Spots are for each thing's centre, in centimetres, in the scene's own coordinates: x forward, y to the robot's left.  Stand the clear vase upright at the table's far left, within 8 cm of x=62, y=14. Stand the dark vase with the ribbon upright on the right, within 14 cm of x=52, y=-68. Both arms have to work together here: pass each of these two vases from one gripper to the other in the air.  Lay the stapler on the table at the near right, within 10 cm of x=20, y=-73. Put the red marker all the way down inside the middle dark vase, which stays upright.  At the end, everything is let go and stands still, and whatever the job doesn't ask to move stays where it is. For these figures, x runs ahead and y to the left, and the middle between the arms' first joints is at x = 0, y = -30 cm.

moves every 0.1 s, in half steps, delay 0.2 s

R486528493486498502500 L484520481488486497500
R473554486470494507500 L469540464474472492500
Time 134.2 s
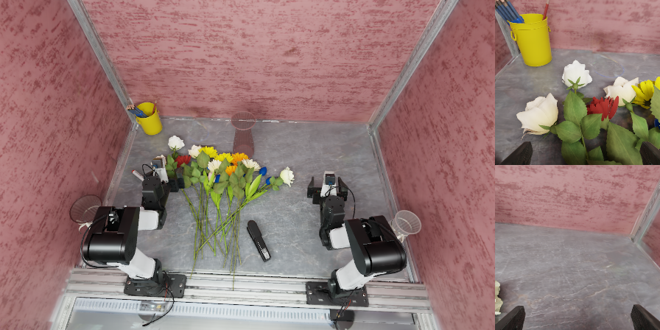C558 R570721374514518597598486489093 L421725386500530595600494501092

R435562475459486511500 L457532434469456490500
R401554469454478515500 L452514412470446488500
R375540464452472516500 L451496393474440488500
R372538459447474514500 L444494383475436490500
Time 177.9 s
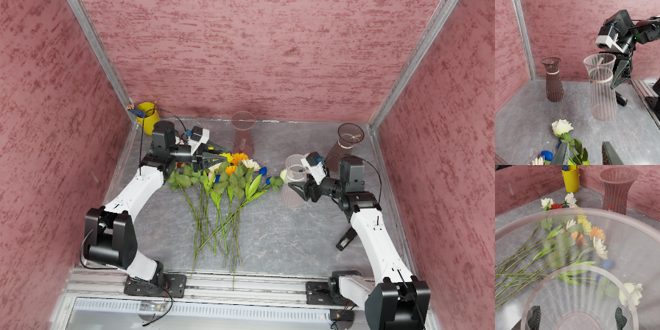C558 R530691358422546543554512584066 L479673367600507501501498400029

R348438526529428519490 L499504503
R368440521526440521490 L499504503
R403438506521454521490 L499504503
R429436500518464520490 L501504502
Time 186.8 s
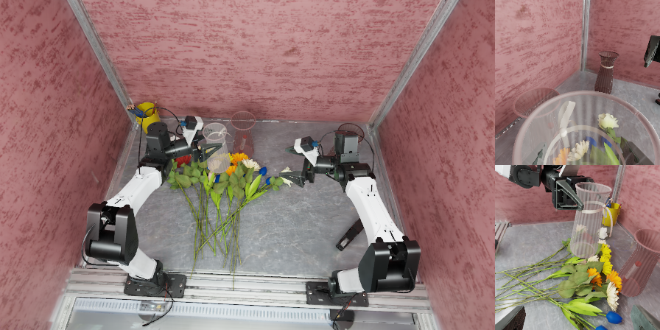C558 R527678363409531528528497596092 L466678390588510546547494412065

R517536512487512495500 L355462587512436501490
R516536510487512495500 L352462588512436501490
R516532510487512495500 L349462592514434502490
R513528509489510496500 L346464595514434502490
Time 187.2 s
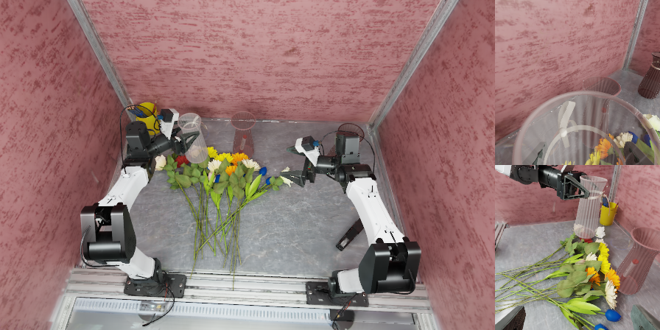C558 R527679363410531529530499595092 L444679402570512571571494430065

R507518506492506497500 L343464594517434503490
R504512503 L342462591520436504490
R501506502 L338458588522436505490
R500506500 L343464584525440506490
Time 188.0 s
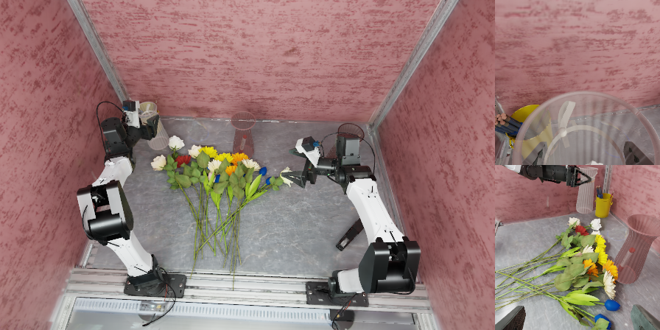C558 R529682364412534532535502594092 L401691425522516596598496479065

L453518527522482505490
L470506516523486507490
L477500508522490505490
R498496501 L479494508522490505490
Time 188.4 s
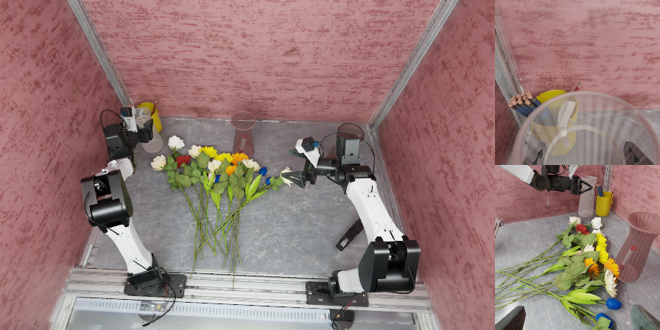C558 R529683364412535531535504594092 L394704429514516598599496487065

R500496500 L481492507522490505490
R500496500 L481492507520490506490
R498496501 L482494509520492504490
R497496499 L482494509518492505490
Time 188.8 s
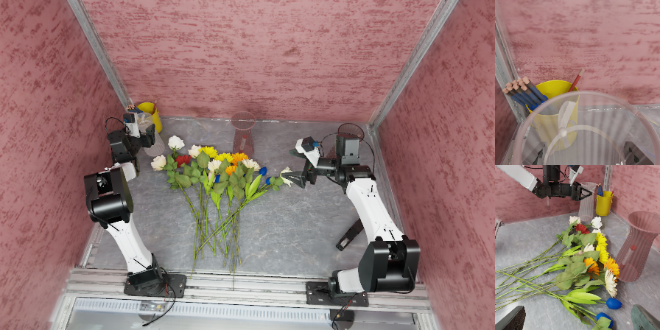C558 R529683364412535531535504594092 L394710429514515598599496487065

R497496499 L481498507515492504490
R498496501 L482496504511490504490
R498496501 L482496504508490503490
R498496501 L482496504507490501490
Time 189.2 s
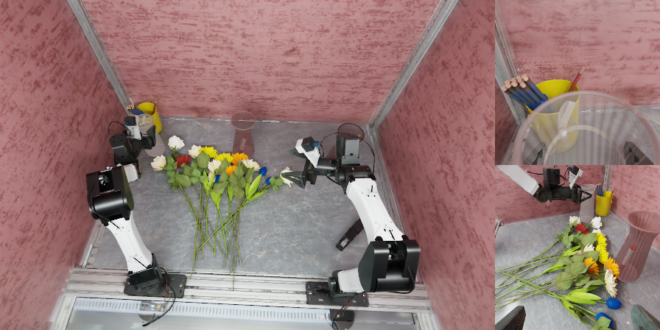C558 R529683364412535531535504594092 L394711429514512598599497487065

R500496500 L482496504507492501490
R499496498 L484496503507492501490
L484496503507492501490
L484496503505492502490
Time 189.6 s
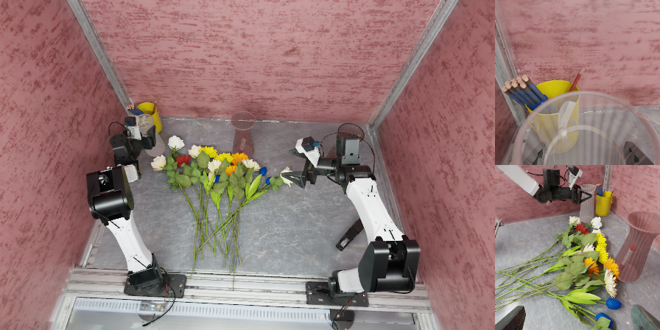C558 R529683364412535531535504594092 L394711429513510599599498487065

L486496502503494501490
L489494501
L494496501
L496496502
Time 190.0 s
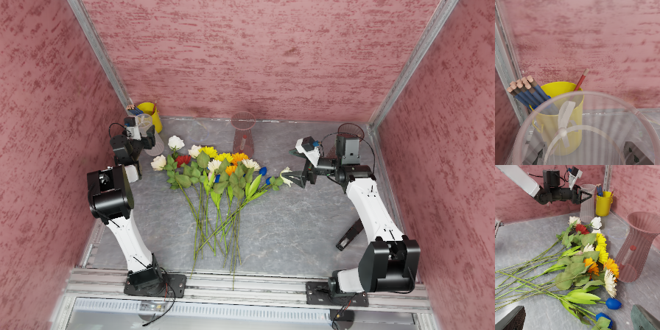C558 R529683364412535531535504594092 L392711429511509599599498489065

L501496502
L503496501
L503496501
L503496501
L503496501
L503496501
L503496501
L501496502
L501496502
L501496502502500499527
L501496502502500499527
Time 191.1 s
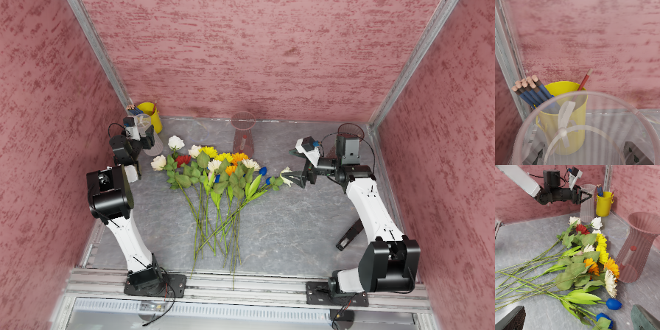C558 R529682364411535531534504594092 L392711429510509599600498490066

L501496502500500500524
L502514499495500498500
L503528496489500496500
L503528496489500496500
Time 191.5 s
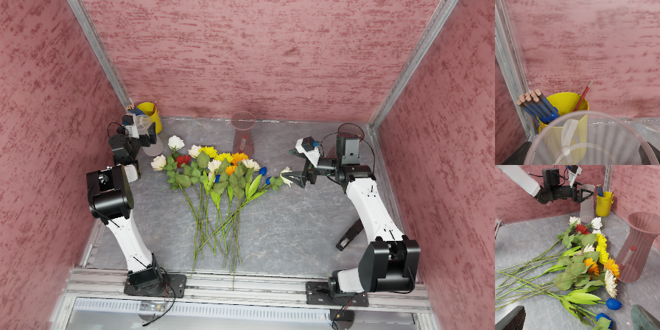C558 R529682364411535531534504594092 L391707430510504599600501490091

L503526496489500496500
L505522496492502497500
L506514480495504498500
L506504462
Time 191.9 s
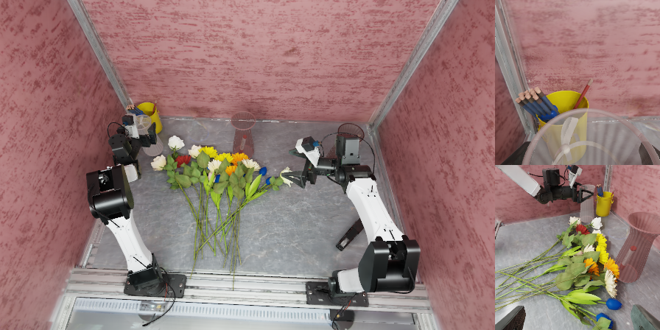C558 R529682364411535531534504594092 L391709430510506599600500490091

L500500416495504498500
L493486379495502498500
L487454371
L487432384506502504500
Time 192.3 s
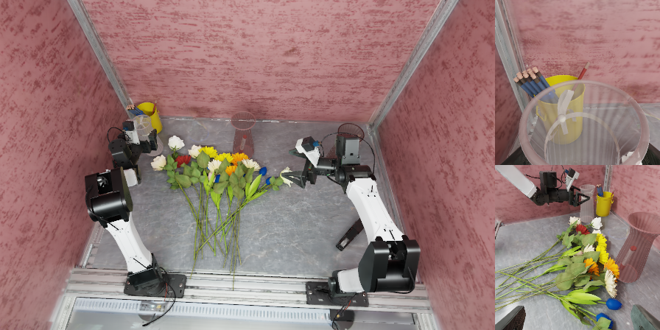C558 R529682364411535531534504594092 L391712419510512599599496491091

L495436420509504505500
L503460445504504503500
L509494472
L508516485495504498500
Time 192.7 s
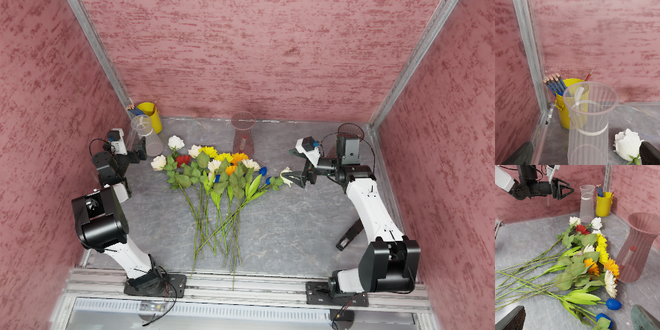C558 R529682364411534531534503594092 L388699404508506600600499492091

L506520490495504498500
L505518491
L503516492
L503516492
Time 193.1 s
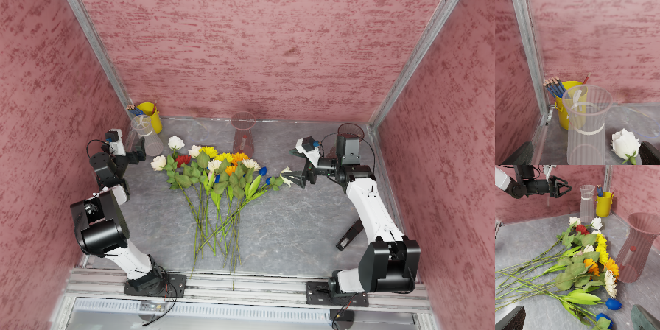C558 R529682364411534531534503594092 L389699403509506599600499491091

L504512494
L503508496
hold
hold
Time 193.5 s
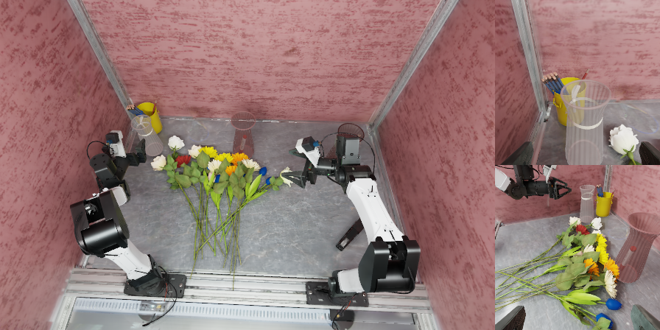C558 R529682364411534531534503594092 L389700402510508599600498490091

hold
hold
hold
hold
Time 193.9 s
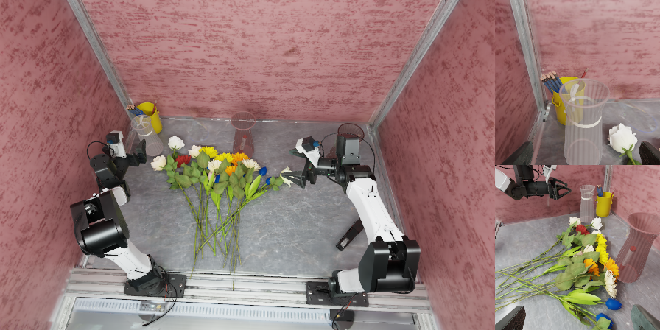C558 R529682364411534531534503594092 L389701402510508599599497490091

hold
hold
hold
hold
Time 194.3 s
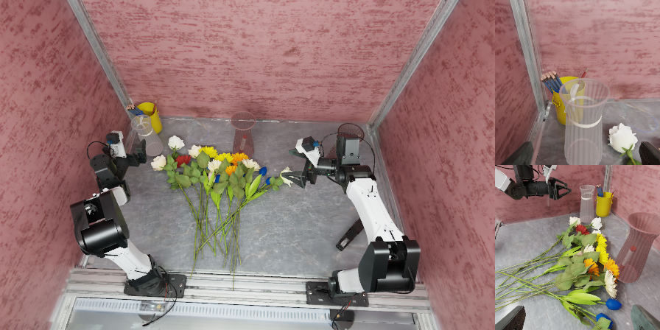C558 R529682364411534531534503594092 L389701402510508599599498490091

hold
hold
hold
hold
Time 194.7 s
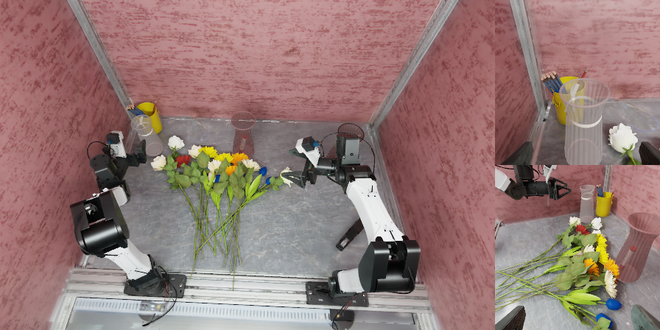C558 R529682364411534531534503594092 L389701402510508599599498490091

done
